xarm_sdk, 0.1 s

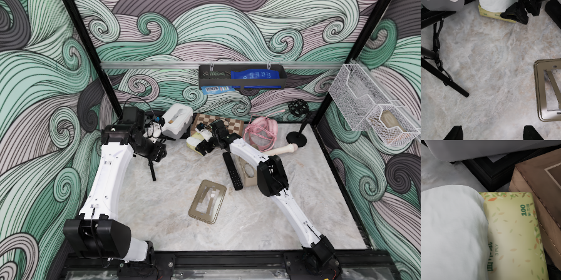R 560 107 41, 47 59 -66, 78 -62 0, 93. L 328 266 271, 44 -21 -87, -41 -91 0, 52. Camera -137 75 878, 65 -1 -76, -1 -100 0
right.set_servo_cartesian([559.8, 106.7, 40.8, 179.7, -48.6, 51.7])
right.set_gripper_position(849)
left.set_servo_cartesian([328.0, 265.7, 271.0, 179.7, -29.3, -24.3])
left.set_gripper_position(475)

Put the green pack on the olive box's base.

right.set_gripper_position(829)
left.set_servo_cartesian([328.1, 265.7, 270.7, 179.7, -29.2, -24.2])
left.set_gripper_position(472)
